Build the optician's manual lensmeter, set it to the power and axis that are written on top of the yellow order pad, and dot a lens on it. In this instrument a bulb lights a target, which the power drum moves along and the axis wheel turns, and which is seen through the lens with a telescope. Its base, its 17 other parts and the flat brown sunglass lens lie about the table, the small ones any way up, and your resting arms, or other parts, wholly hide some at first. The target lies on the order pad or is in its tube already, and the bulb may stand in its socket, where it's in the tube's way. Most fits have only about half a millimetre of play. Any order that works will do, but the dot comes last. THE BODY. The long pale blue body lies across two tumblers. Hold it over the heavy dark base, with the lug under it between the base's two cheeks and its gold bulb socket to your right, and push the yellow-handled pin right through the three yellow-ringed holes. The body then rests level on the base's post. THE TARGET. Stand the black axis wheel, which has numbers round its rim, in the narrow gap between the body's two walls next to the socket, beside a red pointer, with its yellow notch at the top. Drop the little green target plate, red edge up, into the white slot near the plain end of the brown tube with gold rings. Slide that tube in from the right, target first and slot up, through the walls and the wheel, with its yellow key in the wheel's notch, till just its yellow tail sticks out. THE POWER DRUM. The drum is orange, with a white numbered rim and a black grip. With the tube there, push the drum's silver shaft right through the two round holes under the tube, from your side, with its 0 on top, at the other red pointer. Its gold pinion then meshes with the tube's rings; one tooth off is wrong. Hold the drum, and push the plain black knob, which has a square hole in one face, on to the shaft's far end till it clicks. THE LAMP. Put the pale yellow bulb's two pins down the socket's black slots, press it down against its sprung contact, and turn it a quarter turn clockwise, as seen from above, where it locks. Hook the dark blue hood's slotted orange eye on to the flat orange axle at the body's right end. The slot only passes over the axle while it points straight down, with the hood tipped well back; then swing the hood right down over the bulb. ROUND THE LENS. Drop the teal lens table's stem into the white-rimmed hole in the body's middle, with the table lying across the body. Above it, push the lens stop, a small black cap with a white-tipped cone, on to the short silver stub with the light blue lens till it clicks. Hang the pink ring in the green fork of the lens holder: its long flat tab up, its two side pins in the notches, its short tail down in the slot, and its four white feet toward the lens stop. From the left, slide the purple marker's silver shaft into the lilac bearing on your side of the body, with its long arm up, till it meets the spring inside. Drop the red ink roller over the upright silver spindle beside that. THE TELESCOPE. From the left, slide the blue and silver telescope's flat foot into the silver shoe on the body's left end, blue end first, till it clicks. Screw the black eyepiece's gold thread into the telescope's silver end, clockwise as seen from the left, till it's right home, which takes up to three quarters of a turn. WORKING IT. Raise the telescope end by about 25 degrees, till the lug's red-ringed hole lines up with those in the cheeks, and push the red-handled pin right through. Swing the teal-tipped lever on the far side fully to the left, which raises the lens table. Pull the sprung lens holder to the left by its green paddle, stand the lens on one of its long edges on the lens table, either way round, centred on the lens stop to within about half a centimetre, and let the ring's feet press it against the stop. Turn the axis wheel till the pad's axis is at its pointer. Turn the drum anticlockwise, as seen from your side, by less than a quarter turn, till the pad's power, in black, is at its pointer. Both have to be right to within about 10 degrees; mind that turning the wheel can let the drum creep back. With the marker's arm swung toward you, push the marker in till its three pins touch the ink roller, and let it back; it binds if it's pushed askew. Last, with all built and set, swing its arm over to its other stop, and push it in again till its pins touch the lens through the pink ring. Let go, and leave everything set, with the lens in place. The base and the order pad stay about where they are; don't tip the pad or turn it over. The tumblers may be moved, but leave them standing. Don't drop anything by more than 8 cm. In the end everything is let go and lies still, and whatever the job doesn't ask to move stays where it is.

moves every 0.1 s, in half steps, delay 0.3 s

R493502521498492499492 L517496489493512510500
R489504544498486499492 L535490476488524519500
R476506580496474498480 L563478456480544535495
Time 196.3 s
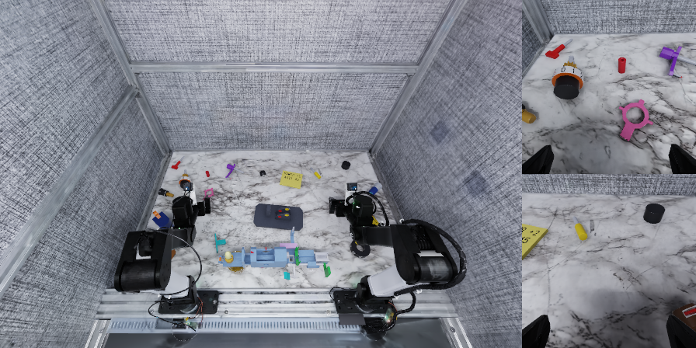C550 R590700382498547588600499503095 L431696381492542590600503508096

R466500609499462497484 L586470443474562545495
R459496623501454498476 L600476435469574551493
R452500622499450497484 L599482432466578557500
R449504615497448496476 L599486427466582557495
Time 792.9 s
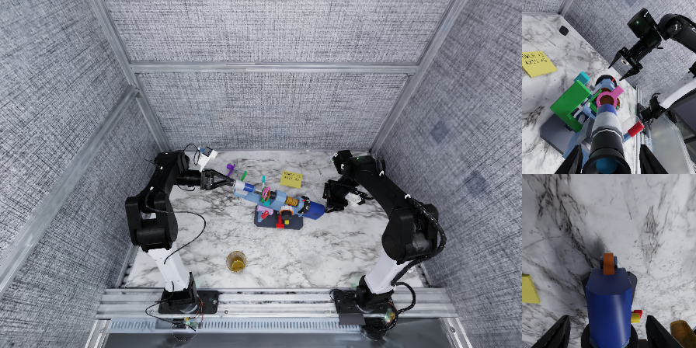C550 R566686365475597501491499400061 L473655372597522509522429433047

L497510505411456519500
L496510503411456519500
L496504503413454520500
L495498504440466516500
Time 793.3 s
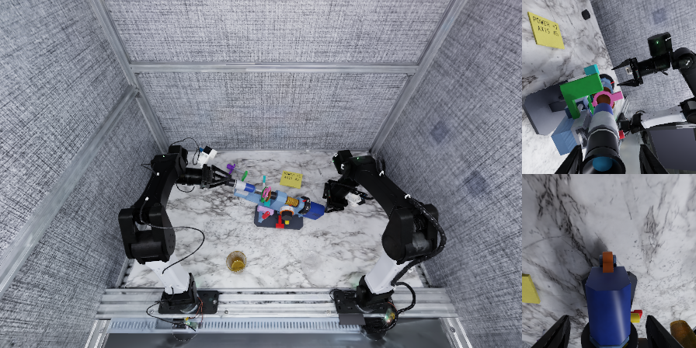C550 R566686365475597501491499400061 L474654373594532514534410472047

L495496502466476514500
L494498499483486511495
L494498499494492511495
L496494500502494510494
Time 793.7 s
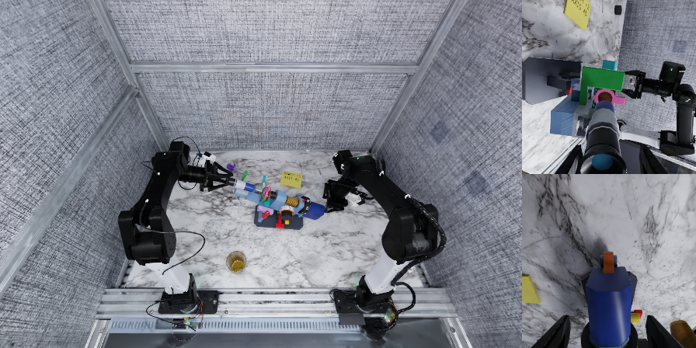C550 R566686365475597501491499400062 L474655373590542515540410515047

L496494500504496509494
L497492501507498508494
L499492502508498506494
L499494502507500504494
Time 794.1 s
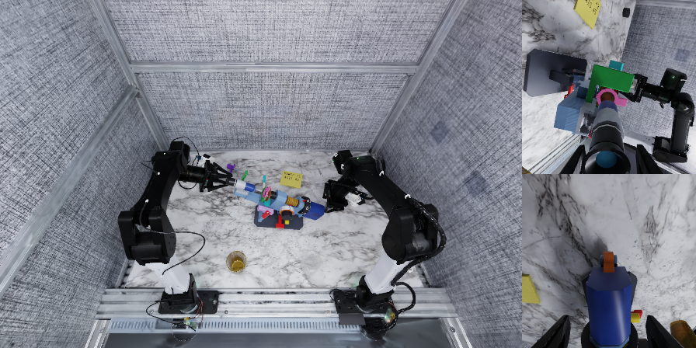C550 R566686365475597501491499400062 L474656373588545515541412524041

L498496504504500500494
L498498504504500500495
L498498504504500500495
L498498504504500500507
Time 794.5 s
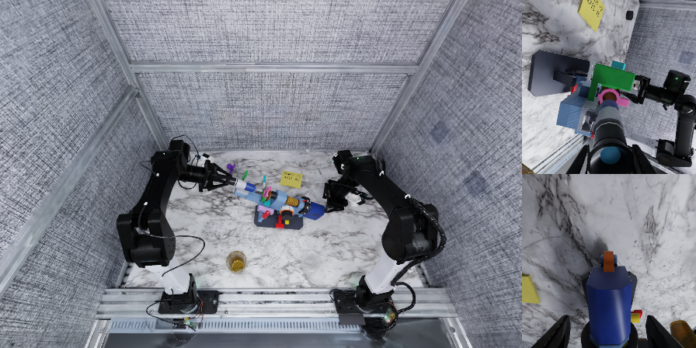C550 R566686365475597501491499400062 L473655373587547516543413523035

L498498504
hold
hold
hold
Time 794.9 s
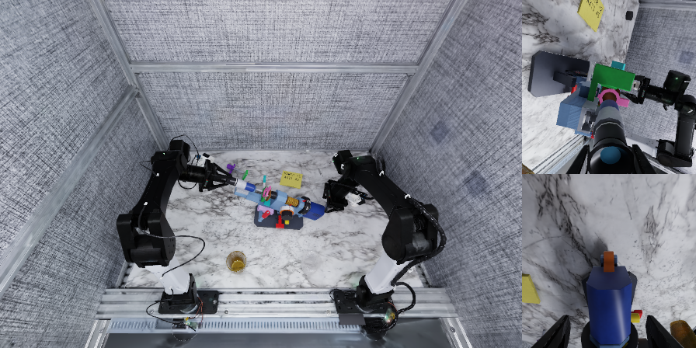C550 R566686365475597501491499400062 L473655373587547516543413523034

hold
L502500501529514497500
L502502501556526493500
L503504499577536491500
L500506500587542489500
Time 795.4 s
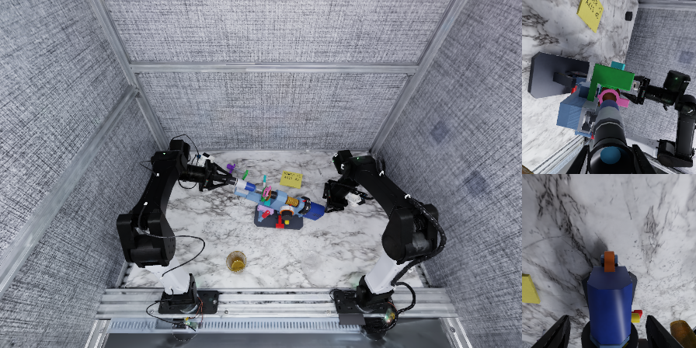C550 R566686365475597501491499400062 L474655373587547517544413521034

L501504503592544487500
L501504503595546486500
L498510504566534487500
L498512504536522487500
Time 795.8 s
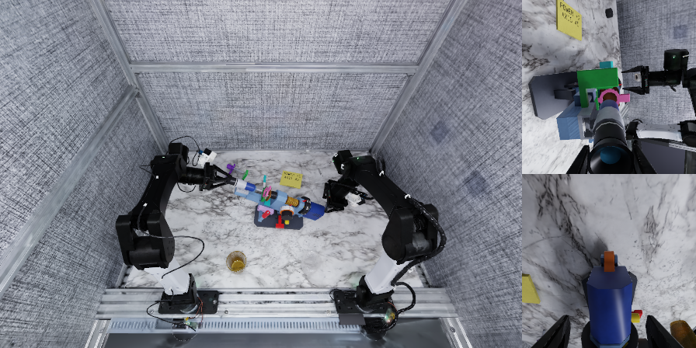C550 R566686365475597501491499400062 L474655372590540517542411483034

L501508503516512490500
L504506502504506493500
L501506503497504492500
L501508503495502493500
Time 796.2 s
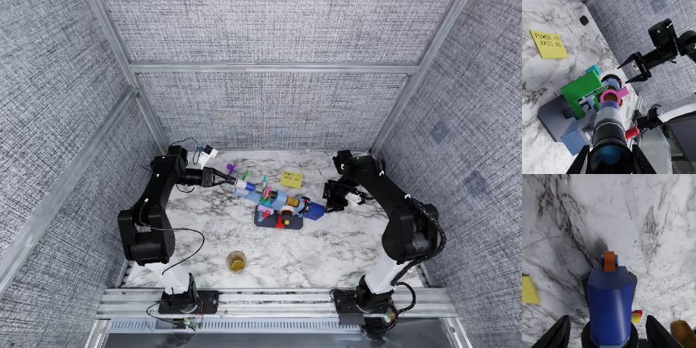C550 R566686365475597501491499400062 L474655373594532515535422447034

L501508503492502494500
L503506499491500495500
L504504497493500496500
hold
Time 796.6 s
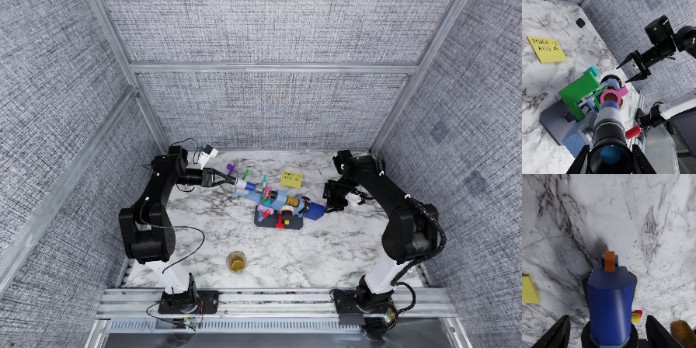C550 R566686365475597501491499400062 L473655373594530514533424444034

hold
L501502498508506497500
L501502498522512496500
L501502498534518495500
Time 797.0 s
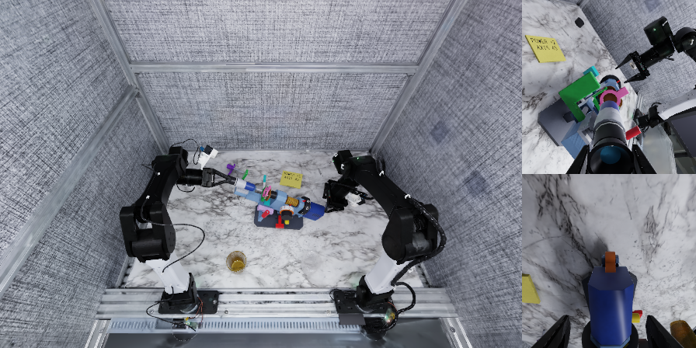C550 R566686365475597501491499400062 L474655373595529513531423445034

L501500498543520495500
L502500496547522497500
L501500494548522498500
L501500494537516499500
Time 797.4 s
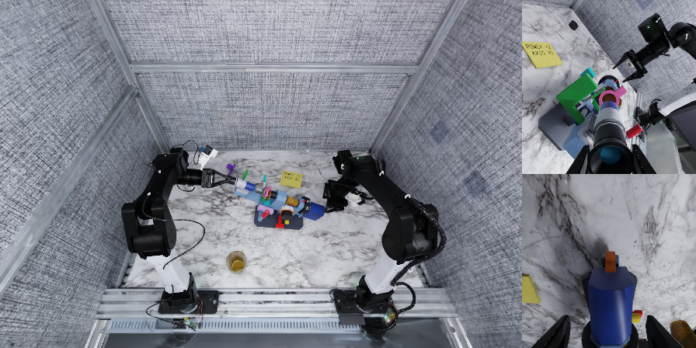C550 R566686365475597501491499400062 L474655373596526511526427437034

L500500491523510499500
L500500491513506500500
L501500494506504501500
hold
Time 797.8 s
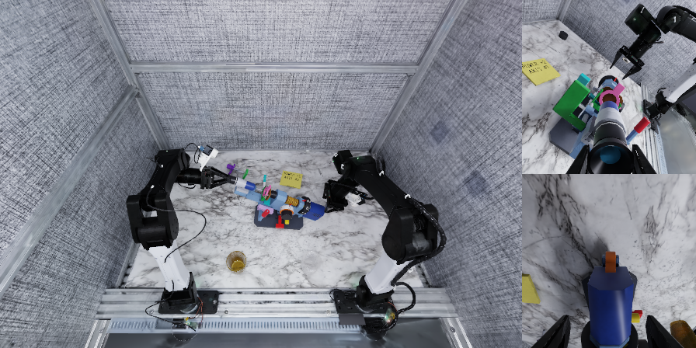C550 R566686365475597501491499400062 L474655374597522507519441421034

hold
hold
hold
hold
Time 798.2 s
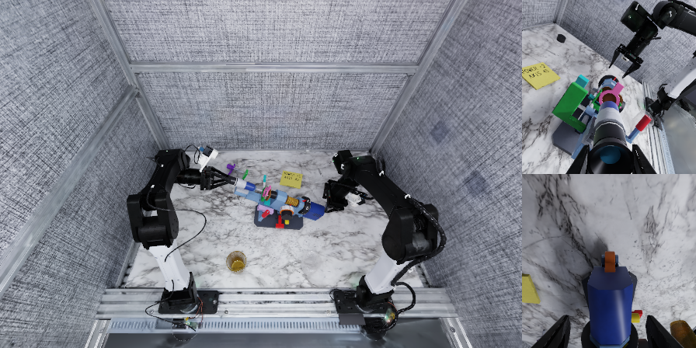C550 R566686365475597501491499400062 L474655373597522506517445418034

hold
L500502500509502500500
L499502502518504500500
L499502502525508500500
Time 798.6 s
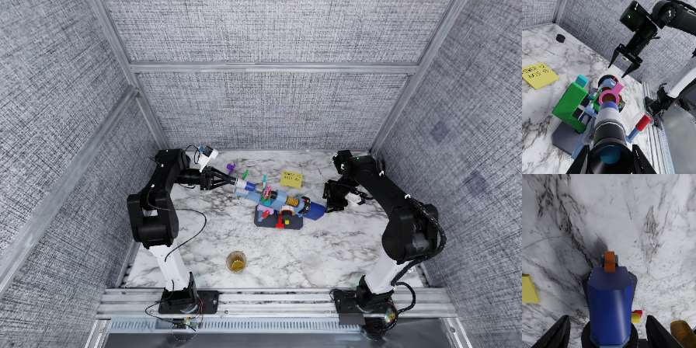C550 R566686365475597501491499400062 L474655373597522506517445418034

L499502502528510499500
L500502500530510500500
L502500496531510501500
L502502496522508500500
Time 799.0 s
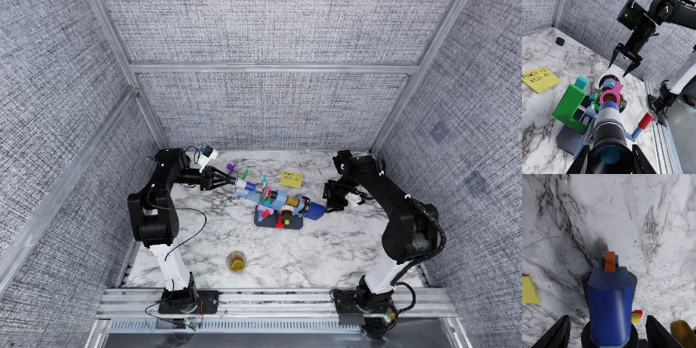C550 R566686365475597501491499400062 L474655373598521505515451414034

L500502500516504499500
L500502500509502500500
L500502500506502501500
hold
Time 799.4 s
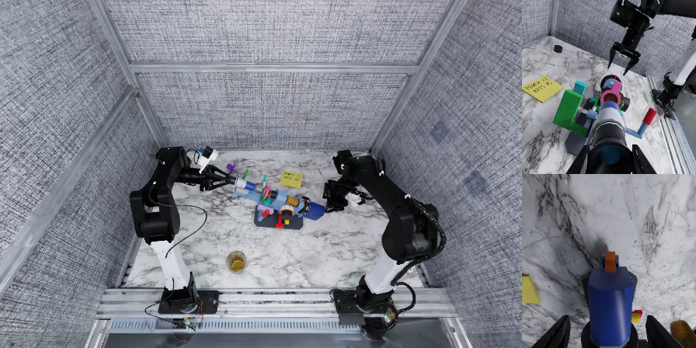C550 R566686365475597501491499400062 L474655373598521503511462408034

hold
hold
hold
R510504514512490499500 L499502502502500501520
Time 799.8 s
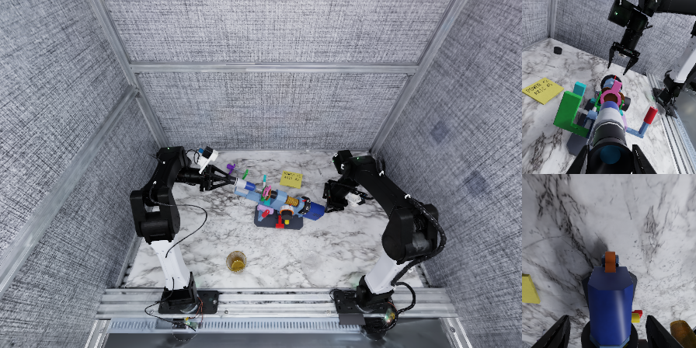C550 R566686365475597501491499400062 L474655373598520503510464407034

R521508529522482500500 L499502502500500500520
R535512550537470499500 L497500501491496500512
R544510566549462496500 L496500500481492501500
R553506589565448491500 L494498499474488502500
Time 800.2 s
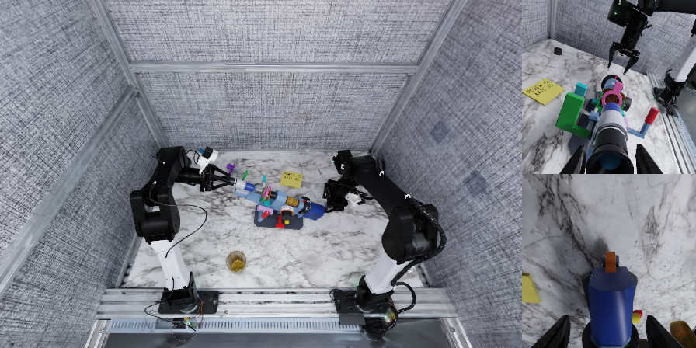C550 R566686365475597502493500400062 L474655373598520503510465407047

R558502605579440487500 L494494495470486502500
R563500616585436479500 L492490489469486504500
R562498623591434473500 L490484488469484504500
R561490629593434465500 L489486490470486505500
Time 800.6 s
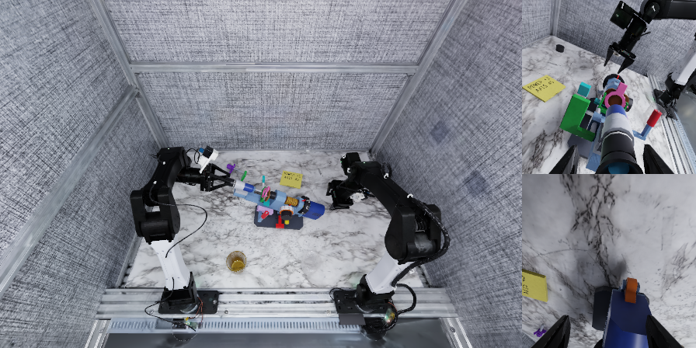C550 R574691372474596515508517402062 L473656374598521504513459410054

R561486633594434459500 L492492489470486505500
R560480635594436450500 L491494491472488506500
R560486635592440444500 L492496489476488508500
R561492633589444438500 L489496490480488508500
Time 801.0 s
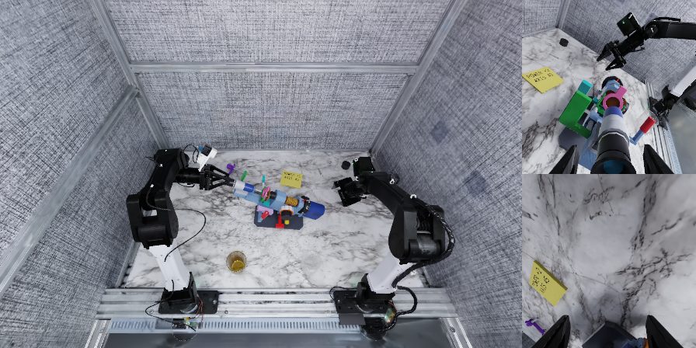C550 R585697385477589539537545419062 L473655374597522508518447417054

R564488633587448433500 L490496488483488507500
R565478631587454428500 L489496490486488506500
R565468631587458424500 L491496491488488505500
R565464626586462417500 L486494493484480505500
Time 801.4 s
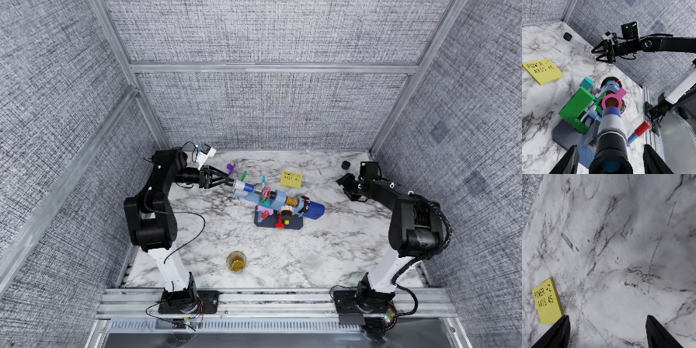C550 R595701400483576562566556450062 L472654374597523510522438424054

R569462624584468413500 L480490494481474506500
R570454620582476407505 L474486498479466505500
R574440622582480403505 L473482504481464506500
R555420598570488426500 L470486509478458504500
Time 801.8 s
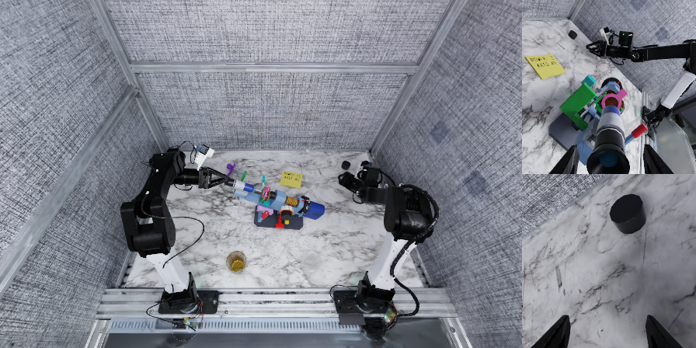C550 R604708415490559580589541481062 L471654374596524514527433431054

R536410566555492450500 L468486515475456505500
R518410539543496470500 L474490516482464504500
R513420532534498482500 L481492515491476504500
R511432526529500488500 L489498512495484504500
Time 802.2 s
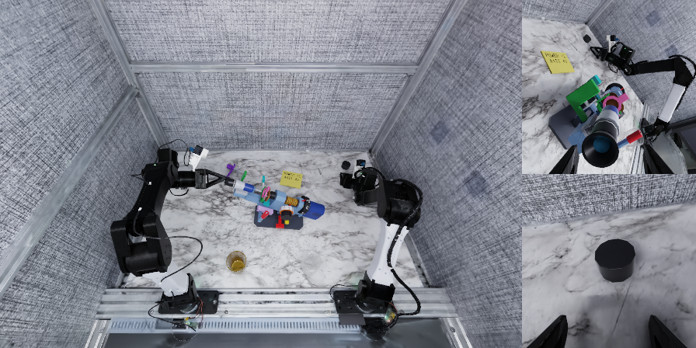C550 R612713427497542591599511498066 L468652372593527526537426444054

R510438523525500491500 L492502507497490505500
R510448519523500491500 L493502505502492505500
R507462513516500495500 L493502501502492505500
R503476506511500497500 L496500500504494505500
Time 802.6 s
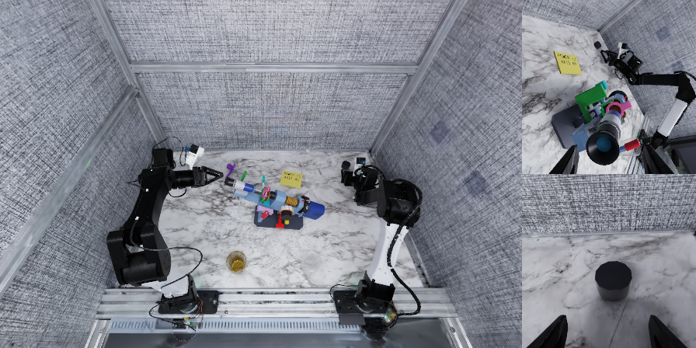C550 R613708429498534594600503500066 L466651374590529533542422453054

R501488503 L496496500504496505500
R499496502 L496496503
hold
hold
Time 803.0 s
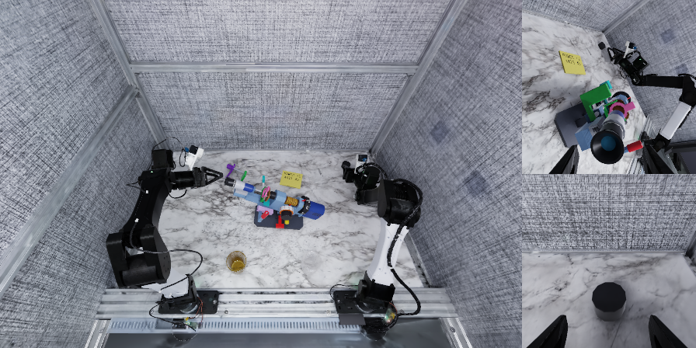C550 R614703431499527596600500501066 L465651374588531536545423455054

hold
R498504499
hold
hold
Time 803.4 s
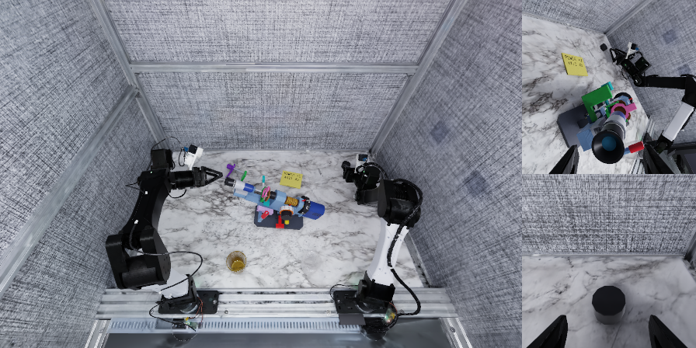C550 R614702432499526597600500501066 L465651374588531537546424455054

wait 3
R495516518
R495524531
R496530534
R497538528
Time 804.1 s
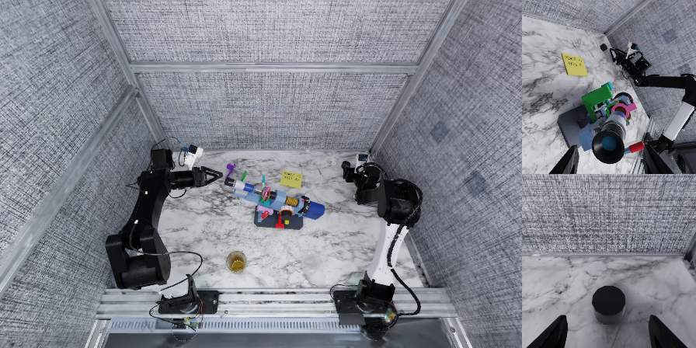C550 R614702432499526597600500501066 L465651374588531537546424454054

R493536521
R492532523496498500500
R493530519
R494528511493500501500
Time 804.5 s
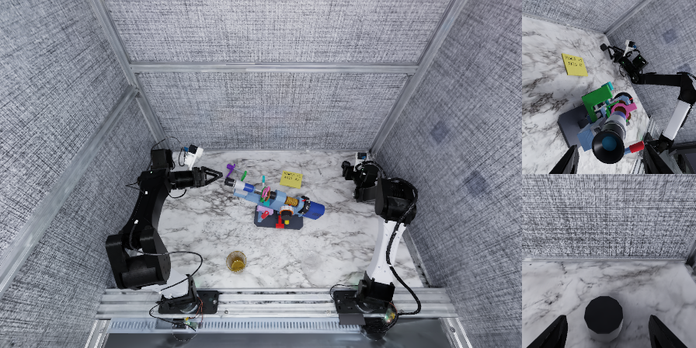C550 R615704437500524597600499500066 L465651374588531537546424454054

R493526510493500501500
R492526511493500501500
R491526513
R492532511493500501500
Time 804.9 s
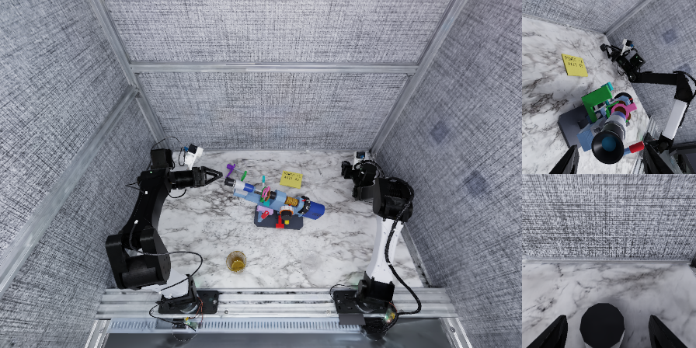C550 R615706440500524597600499500066 L465651374588531537546424454054

R492530507493500501500
R494526503493500501500
R493522501495500502500
R494518499
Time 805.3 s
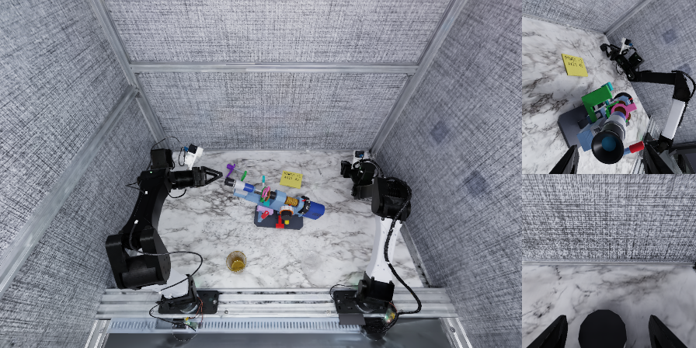C550 R615707443500524597600499500066 L465651374588531537546424454054

R494520499
R494518499
R494516499
R496510500
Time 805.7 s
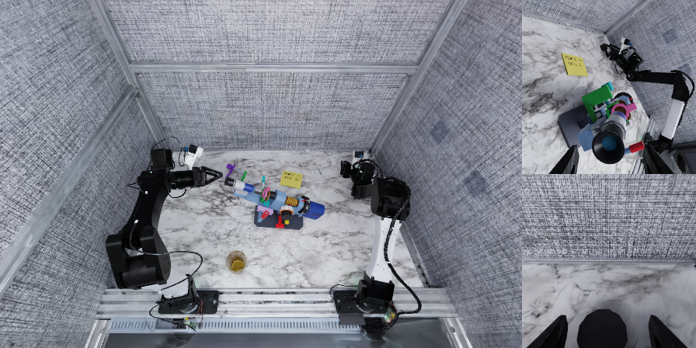C550 R615707443500524597600499500066 L465651374588531537546424454054

R497504501
hold
hold
hold
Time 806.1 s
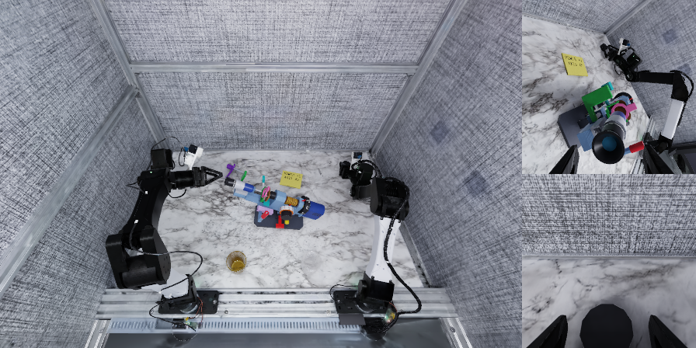C550 R614709443500526597600500501066 L465651374588531537546424454054

R501502498498500499462
R500500500500500500462
R500500500500500500480
R500500500500500500488
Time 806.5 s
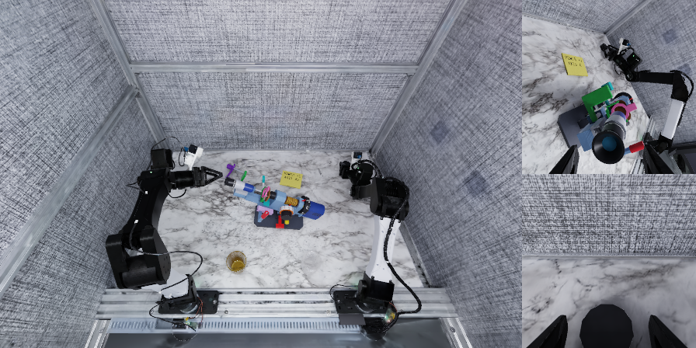C550 R614710443500526597600500500057 L465651374588531537546424454054

R500500500500500500488
R500500500500500500488
R500484500
R501468498
R501444498
R499422497
R499422497
R500426500
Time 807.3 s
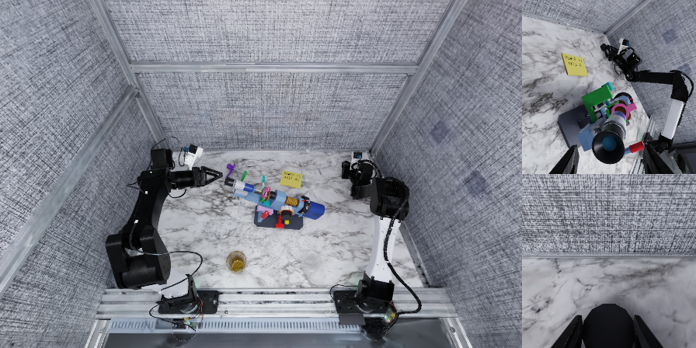C550 R614710443500526596600500500041 L465651374588531537546424454054

R499436502508498497490
R499444502508498497490
R501444503510498498490
R501440503511500497490
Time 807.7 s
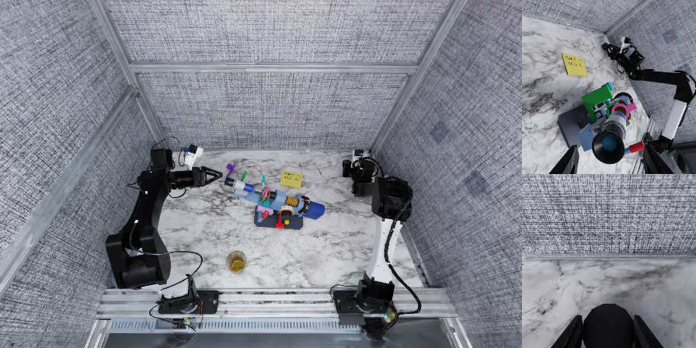C550 R614707442500530595600500500041 L465651374588531537546424454054

R503442504511500497490
R501454503510500498490
R500478500
hold
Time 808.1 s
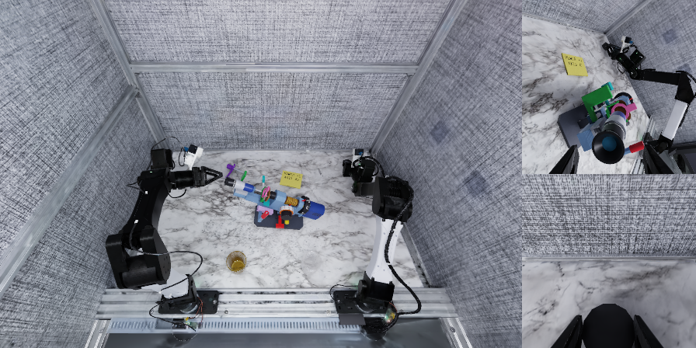C550 R614704442500530596600500500041 L465651374588531537546424454054

R500510500
R501510498
R501510498
R501510498
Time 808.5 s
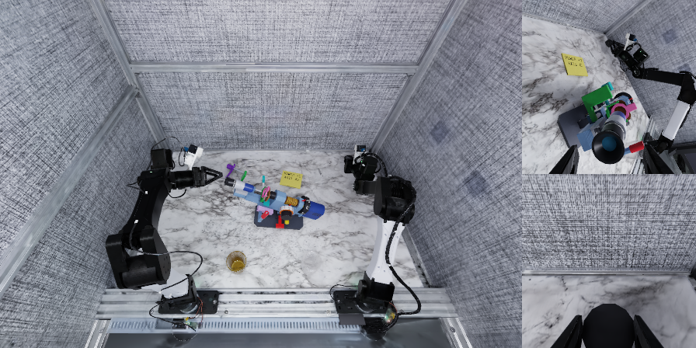C550 R614699443500526597600500500041 L465651374588531537546424454054

R501510498
R501510498
R501512498
R501514498
R501514498
R499514497
R499514497
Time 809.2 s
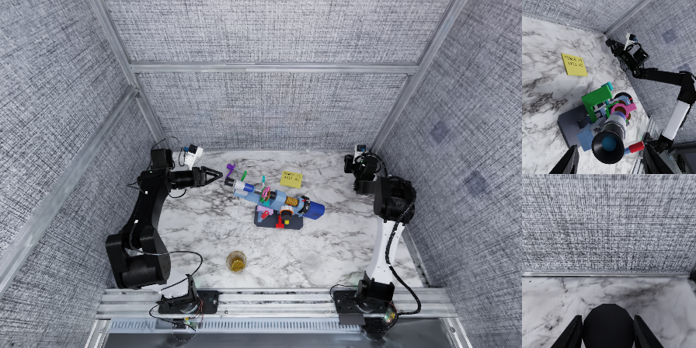C550 R614698443500525597600499500041 L465651374588531537546424454054

R498514499
R500510500
R500510500
R500508500
R500506500
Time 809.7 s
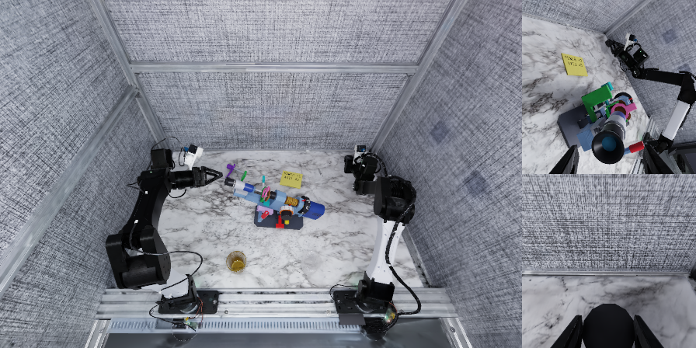C550 R614699443500525597600499500041 L465651374588531537546424454054

hold
hold
hold
hold
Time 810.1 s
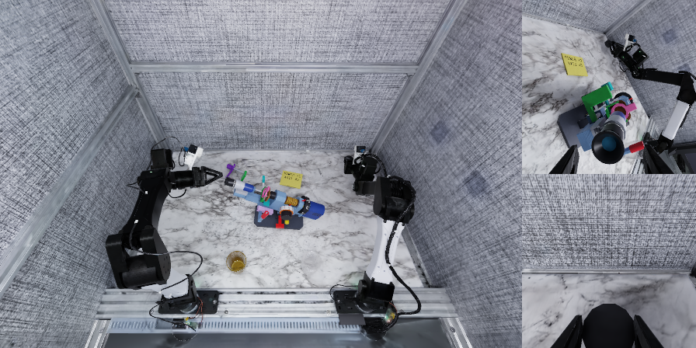C550 R614700443500526597600500500041 L465651374588531537546424454054

R480494487491492504490 L510490494506504510500
R458490473482484509490 L522480489513506523500
R420482449464472517490 L535466480527510543500
R388458430453462525490 L545462474537512560500
R364428423450456530490 L550454465549510571500
R356428413446454535490 L547448461559508578500
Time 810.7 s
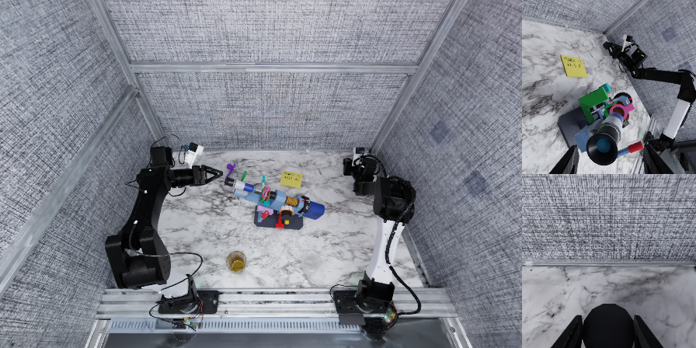C550 R612704440497532595600502502041 L466648374587533536548428451054

R357452403437456539490 L544446462565506579500
R361468398430458540490 L539446468569502579500
R361468391425462540490 L535450476574496575500
R360458384425462540490 L533450479579490573500
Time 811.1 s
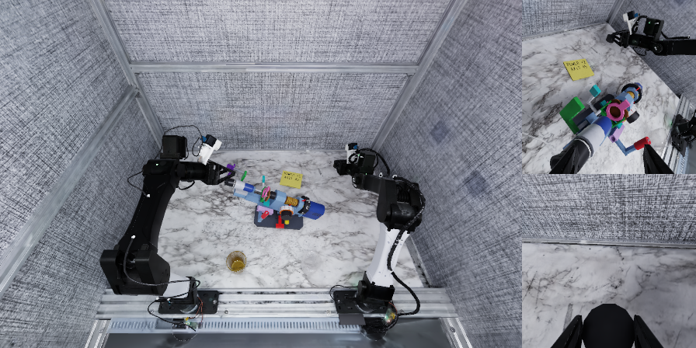C550 R595695432475550583597515520041 L478639369579549537558458430054

R361448378423466539490 L535456485586484568500
R363442374423468539490 L535454493595482561500
R364446371420470537490 L536482501600476555500
R365458364415472537490 L537506506603470549500
